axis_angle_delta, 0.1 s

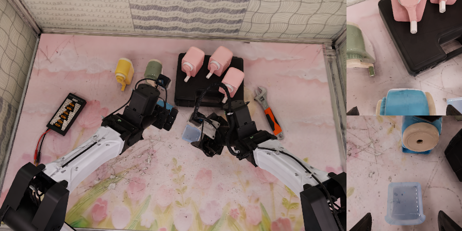R 339 -51 62, 25 64 -72, 93 -36 0, 75. L 414 73 112, 62 -32 -72, -45 -89 0, 93. Camera 77 22 911, 35 1 -94, 5 -100 0

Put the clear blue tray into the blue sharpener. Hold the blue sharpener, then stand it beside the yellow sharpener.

right position: 0.0 -0.1 -3.2; rotation: -0.18 0.53 -0.83 0.5; gripper: 7.5
left position: -0.2 -0.2 -3.4; rotation: 0.10 0.25 -0.96 0.5; gripper: 9.3
